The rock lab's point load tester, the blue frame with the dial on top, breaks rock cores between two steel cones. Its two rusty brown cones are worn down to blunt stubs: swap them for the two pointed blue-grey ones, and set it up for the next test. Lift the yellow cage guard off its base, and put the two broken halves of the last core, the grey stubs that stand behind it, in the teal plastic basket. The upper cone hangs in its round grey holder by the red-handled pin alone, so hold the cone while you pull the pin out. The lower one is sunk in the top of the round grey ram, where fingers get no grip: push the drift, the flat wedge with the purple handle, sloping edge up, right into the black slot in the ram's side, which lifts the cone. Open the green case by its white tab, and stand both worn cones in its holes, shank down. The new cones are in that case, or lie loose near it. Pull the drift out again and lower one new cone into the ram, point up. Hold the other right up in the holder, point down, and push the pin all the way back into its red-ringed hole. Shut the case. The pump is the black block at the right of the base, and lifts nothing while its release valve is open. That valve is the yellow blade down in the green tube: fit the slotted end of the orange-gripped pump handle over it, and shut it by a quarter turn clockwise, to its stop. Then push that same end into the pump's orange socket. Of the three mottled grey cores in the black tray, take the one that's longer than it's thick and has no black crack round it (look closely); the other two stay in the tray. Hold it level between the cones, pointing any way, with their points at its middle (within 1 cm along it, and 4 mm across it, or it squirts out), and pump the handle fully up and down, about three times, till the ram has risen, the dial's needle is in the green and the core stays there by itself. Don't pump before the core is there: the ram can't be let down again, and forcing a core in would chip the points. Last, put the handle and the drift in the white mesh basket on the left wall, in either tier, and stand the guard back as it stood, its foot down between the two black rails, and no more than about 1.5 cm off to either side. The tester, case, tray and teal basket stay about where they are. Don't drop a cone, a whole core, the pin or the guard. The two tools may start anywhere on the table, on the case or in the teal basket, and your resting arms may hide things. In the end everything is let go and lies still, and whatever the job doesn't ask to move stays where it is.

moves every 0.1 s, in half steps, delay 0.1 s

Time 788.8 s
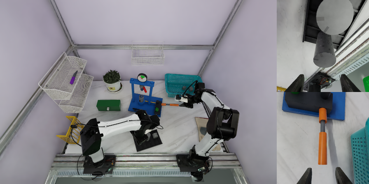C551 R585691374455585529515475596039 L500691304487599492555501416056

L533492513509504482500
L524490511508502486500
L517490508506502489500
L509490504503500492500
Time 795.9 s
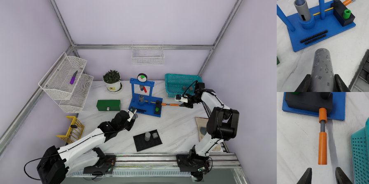C551 R585691374455585529515475596039 L491686339543566562579506439036

L548418579557500453490
L545398582564498446490
L545394590571496441490
L542396590573496440490
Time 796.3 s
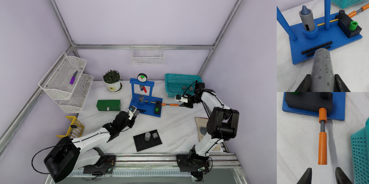C551 R585691374455585529515475596039 L494692349547551572582504443036

L546382588570498445490
L542364570563500450490
L535356550556502457490
L527356533549502462490
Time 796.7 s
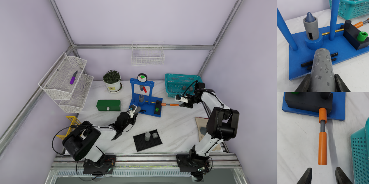C551 R585691374455585529515475596039 L497695358549537579584502446036

L532372544547502465490
L539388560540502470490
L547396577536502472490
L551392582535502474490
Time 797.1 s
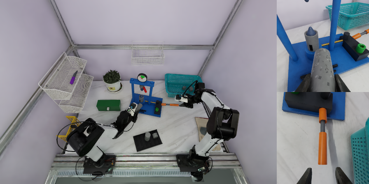C551 R585691374455585529515475596039 L500692363551529581584501446036

L550388579535502474490
L539392558534504476490
L535400552531504479490
L531404549530504480490
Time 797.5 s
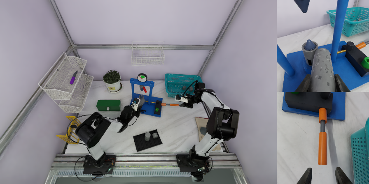C551 R585691374455585529515475596039 L506690372551526582585501447036

L534406551530504480490
L525406547530500480490
L519408545529498482490
L514412541526498482490
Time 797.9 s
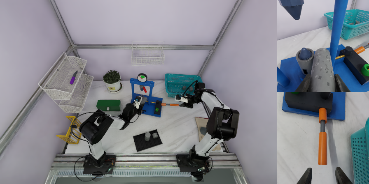C551 R585691374455585529515475596039 L510689375554525580583500444036

L516412542526498482490
L514414541526498482490
L512416540526498482490
L512418540525498484490
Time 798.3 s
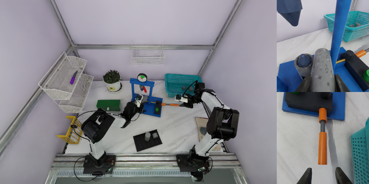C551 R585691374455585529515475596039 L512688378554524580583500444036

L510418536525498484490
L507418533525496484490
L505420526525496484490
L503420525525496484490
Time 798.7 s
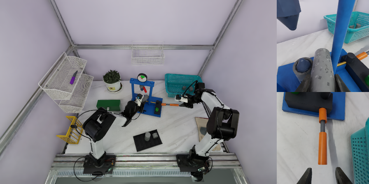C551 R585691374455585529515475596039 L513688380555524580583500444036

L503420525525496484490
L503420525525496484490
L503424522524498485490
L503436512523500487490
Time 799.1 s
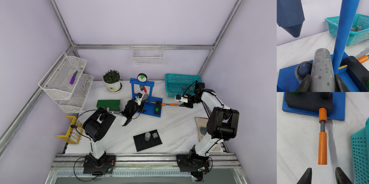C551 R585691374455585529515475596039 L513685382554521582584500445036

L505450504519502489490
L507460500513502493490
L506472499509502494490
L504480498505502496490
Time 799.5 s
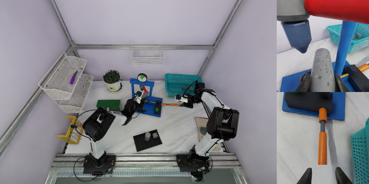C551 R585691374455585529515475596039 L513681384554514583584500446036

L504486498
L504490498
L502492497
L502494497
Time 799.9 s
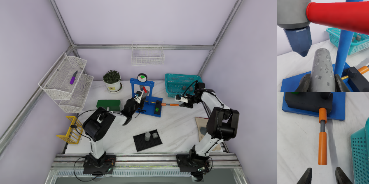C551 R585691374455585529515475596039 L513679384554512583584500446036

L501494498
L501494498
L501496498
L501496498
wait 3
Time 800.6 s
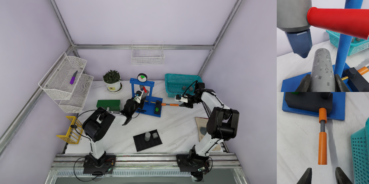C551 R585691374455585529515475596039 L513678384554511583584500446036

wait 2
R491516506 L492502504500498500490
R483534509 L487502507
R477548513 L486502509500496500490
R476556512 L481502511
R480550513 L481502511500494500490
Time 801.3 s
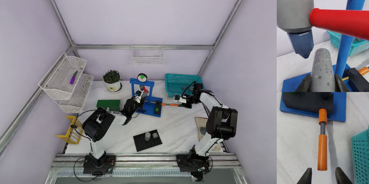C551 R582695375455584529514474596039 L512678384553511584584500446036

R486538515 L483502509
R490532513501506498500 L486502509
R491530511 L486502509
R491530508 L486502509500496500490
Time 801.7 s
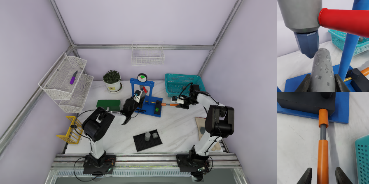C551 R580699376455584530514474595039 L510678385552511585585500447036

R492528507 L487502507
R495522504 L487504507
R497518500 L483504509500496500490
R500514500 L481502511
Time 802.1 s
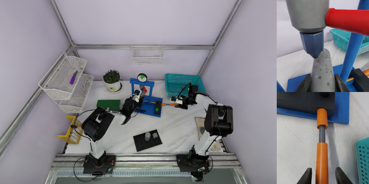C551 R579701378455584531515473595039 L509678386551511585586500449036

R500516497 L487502507
R500516497 L492504504
R498514496 L496502502
R500508497 L496502502
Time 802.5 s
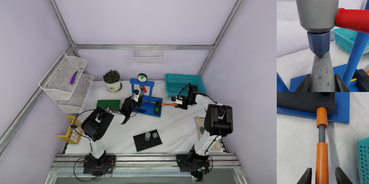C551 R579703377455584530516474595039 L508678387550511586586500450036

L496502502
L496502502
hold
hold
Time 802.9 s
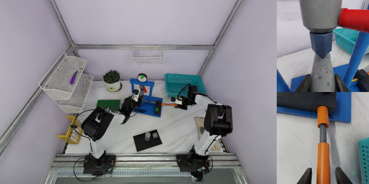C551 R579703377456585530516474595039 L507678387550511586587500450036

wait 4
L500504500
L500504500
L500506500
R500500500500500500492 L500506500
R500500500500500500492 L500506500
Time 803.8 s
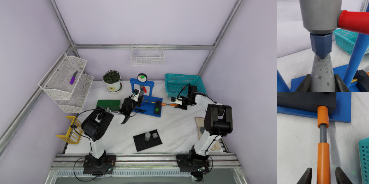C551 R579703377456585530516474595037 L507678387550510586586500450036

R500500500500500500484 L500506500
R500500500500500500484 L500506500
R500500500500500500484 L498506499
R500500500500500500488 L498506499
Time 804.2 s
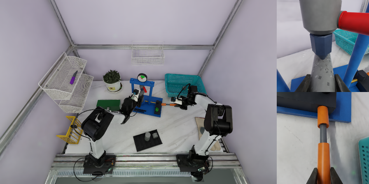C551 R579703377456585530516474595019 L507678387550510586586500450036

R500500500500500500492 L500506500
R500500500500500500492 L498506499
R500500500500500500492 L500506500
L500506500
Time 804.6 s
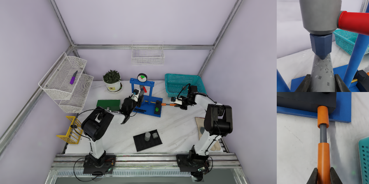C551 R579703377456585530516474595019 L507678387550510586586500450036

L500506500
L500506500
L500504500
L500506500
L500504500
L500504500
L498504499
L500504500
L500504500
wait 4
R485486503495500484490
R470472507491500466490
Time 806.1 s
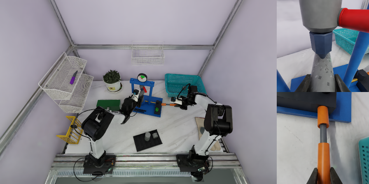C551 R579703377456585530516475595019 L507678388550511586586500450036

R464458508489500451490
R460452507489500446490
R454452508489500446490
R451454508489500449490
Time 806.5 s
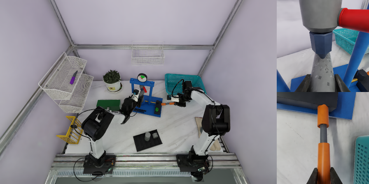C551 R577697378479595524510477597019 L507678388550511586586500450036

R450462509487502452490
R448466508487502455490
R460482507490502470490
R470496502495502486490
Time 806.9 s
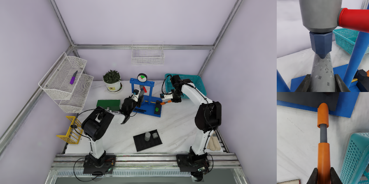C551 R572689379508598518503482598019 L507678388550511586586500450036

R487498500506502515490
R499490502518500532490
R507502500522498547490
R509510504523494558490
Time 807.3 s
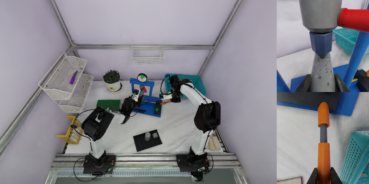C551 R572690378506598520506480598019 L507678388550511586586500450036

R507516508522490560490
R504518511524488561490
R502538507516492558490
R498552506512494557490
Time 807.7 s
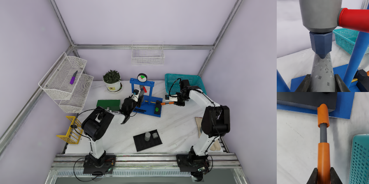C551 R576696377480594527511475596019 L507678388550511586586500450036

R492554507508494549490
R490556507508494546490
R490562507508494546490
R491568506506496535490
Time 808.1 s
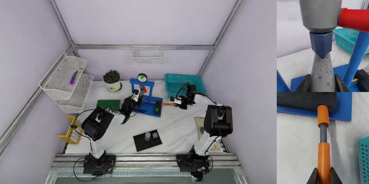C551 R579703377459586530517475595019 L507678388550511586586500450036

R486576505504496521490
R488574503499498512490
R489574501494500505490
R486528505497500500490
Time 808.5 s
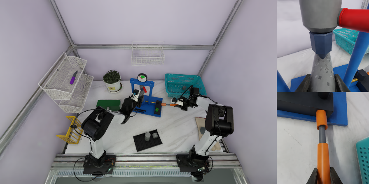C551 R579704378448578535518470594019 L507678388550511586586500450036

R484484508504502498490
R481474508498502483490
R478458506493504472490
R474446508490504460490
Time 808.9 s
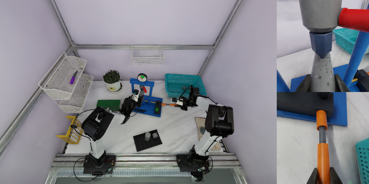C551 R579703378451580534517471594019 L507678387550511586586500450036

R472436507492502454490
R470454507487502452490
R468474506484502452490
R465478506482504451490
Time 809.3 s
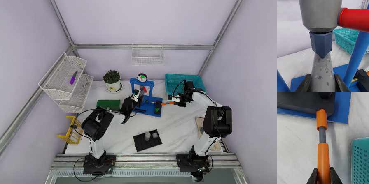C551 R576696378473592528510474596019 L507678387550511586586500450036

R465480506482504451490
R462482506482504448490
R461482505483504447490
R472496504488504463490
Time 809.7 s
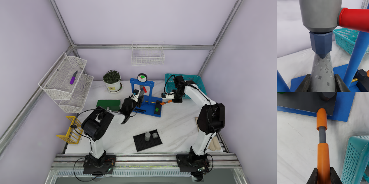C551 R571689379499598521504479598019 L507678387550511586586500450036

R480504503495504481490
R489496501509500512490
R498488503520498530490
R507502500522496547490
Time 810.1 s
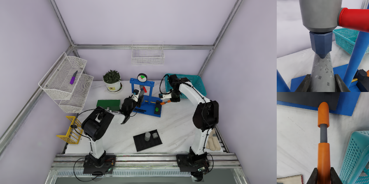C551 R571689379510598518505482598019 L507678387550511586586500450036

R508508506523494558490
R508516509522490560490
R506518509524488561490
R504538508516492558490
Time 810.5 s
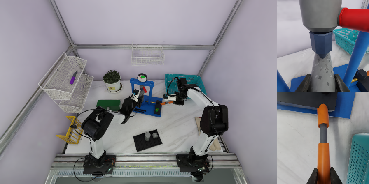C551 R575694378486596525510476597019 L507678387550511586586500450036

R501554506510494556490
R495554506506494548490
R492558507509494544490
R491564506509494544490 L498504499
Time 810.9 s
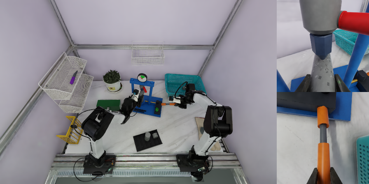C551 R578701377463588529516475595019 L507677388550510586586500450036

R491572506507496533490 L498506499
R489576504504496521490 L500508497
R490574503497498510490 L500508497
R490574503492500504490 L498508499
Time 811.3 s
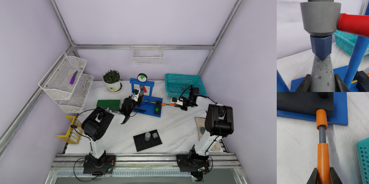C551 R579704378449579534518471594019 L507677388550509586586500450036

R488528506497500500490 L500508497
R486484509502502497490 L500508497
R482474507498502483490 L498508499
R478458506495504471490 L500508497
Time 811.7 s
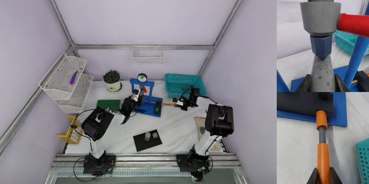C551 R579703378448578535518470594019 L507677388550509586586500450036

R481470505493502477490 L500508497
R484484505494502485490 L498508499
R485500503496500495490 L500508497
R485508503496500499490 L500508497
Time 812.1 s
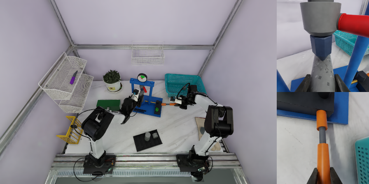C551 R578701377458585532516472595019 L507677388550509586586500450036

R486512505 L498508499
R486518505496498499490 L500506500
R486520505493498500490 L500508500
R485518506496498499490 L500508500
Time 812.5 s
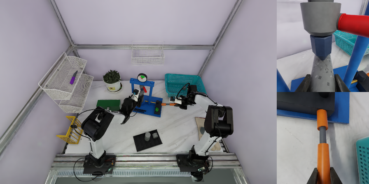C551 R578701377458585531517474595019 L507677387550509586586500450036

R484514505 L500508500
R482508507 L500506500
R482508507 L500506500
R482508507 L500506500
R482508507 L500506500
R482508507 L500506500
R482508507 L500506500
R482508507 L500506500
R482508507 L500506500
R482508507 L500506500
R482506507 L500506500
R482508507 L500506500
R477470510501496486490 L500506500
R472432514504498468490 L500506500
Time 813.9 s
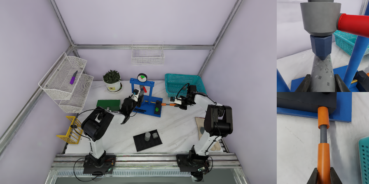C551 R578702377459586530517475595019 L507677387550509586586500450036

R467442513496498456490 L500506500
R464460510490498454490 L500506500
R463466509487500455490 L500506500
R460470510486502456490 L500506500
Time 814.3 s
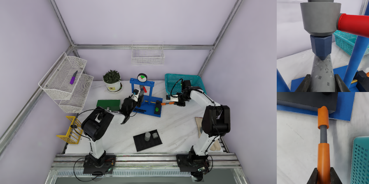C551 R576695378481595525509476597019 L507677387550509586586500450036

R457472510485504453490 L500506500
R456474509487504452490 L500504500
R465488506492504468490 L500504500
R478502503497504485490 L500504500
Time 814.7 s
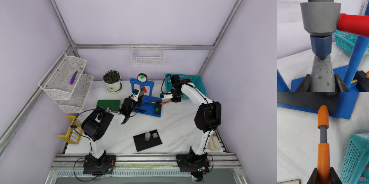C551 R571689379504598519503481598019 L507677387550509586586500450036

R489496501509500514490 L500504500
R499486502517498533490 L500504500
R507500500522496550490 L500504500
R509506504524492561490 L500504500
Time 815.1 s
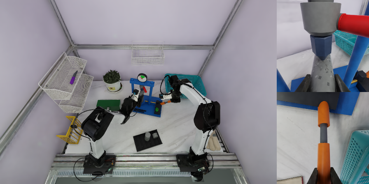C551 R572690378508598519507480598018 L507677387550509586586500450036

R507514508524490564490 L500504500
R506518509524488564490
R509542504515492559490
R509564502507496556490
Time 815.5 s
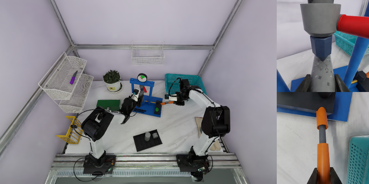C551 R575694378479594528510473596018 L507677388550509586586500450036

R502564501502496547490 L500506500
R499570502503496545490 L500508500
R499574502504496544490 L500510500
R496582502504496534490 L500512500
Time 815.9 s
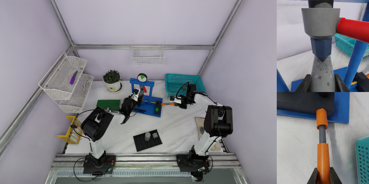C551 R578701378458585531517474595018 L507676388550508586586500450036

R493586502503496520490 L500514500
R489572501500498507490 L500516500
R492572501 L500516500
R489526504500502497490 L500516500
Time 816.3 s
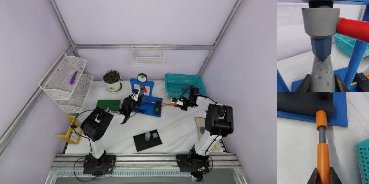C551 R579704378447578534518471594018 L507675387550507586586500450036

R487482507505502496490 L500516500
R482472507499502484490 L500516500
R481458505495504471490 L500516500
R482468507494502475490 L500516500
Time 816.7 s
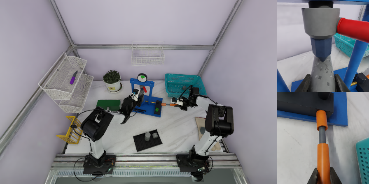C551 R578703377451580534517471594018 L507675387550507586586500450036

R484482505497500485490 L500516500
R486498505498500496490 L500516500
R486504505497500500490 L500516500
R486510505 L500516500
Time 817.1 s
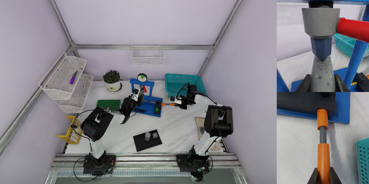C551 R578701377459586531516473595018 L507675387550507586586500450036

R486514505496498502490 L500516500
R486516505 L500516500
R485514506 L500516500
R482508507 L500516500
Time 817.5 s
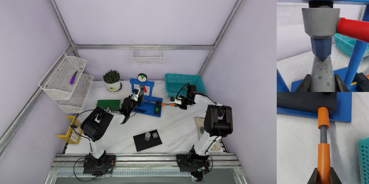C551 R578702377459586530516475595018 L507675387550507586586500450036

R482508507 L500516500
R482508507 L500516500
R482508507 L500516500
R482508507 L500516500
R482508507 L500516500
R482508507 L500516500
R482508507 L500516500
R482508507 L500516500
R482508507 L500516500
R482508507 L500516500
R482508507 L500516500
R498502503 L500516500495498504519
R514498501 L500516500495498504519
R527494498 L490504477499500502514
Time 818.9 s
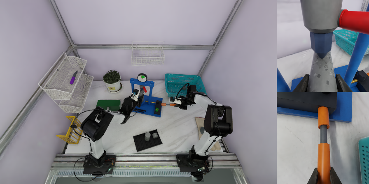C551 R578702377459586530516475595018 L507679387549513586587500450046

R538488496 L486464462512502491500
R535486494 L487440465519502489500
R539484492 L489412471525500484500
R536484492 L491398478529500482500
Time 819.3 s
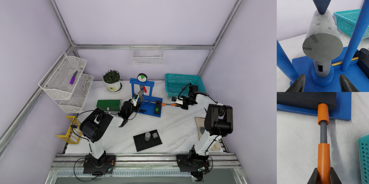C551 R581702377457585529516475596018 L503690381548525584587501450053

R536484492 L491404476529500482500
R533484493 L493410480526500482500
R529486495 L499410489528500483500
R529484495 L504408498529500482500
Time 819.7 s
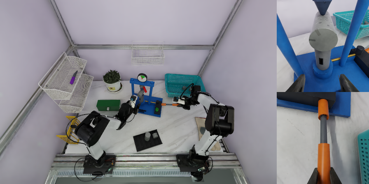C551 R584702376456585529516475596018 L500688376548525584587501450053

R532484494 L508412503528500483500
R533484493 L509414504526500482500
R533482493 L509414504528500483500
R533482493 L509414504526500482500
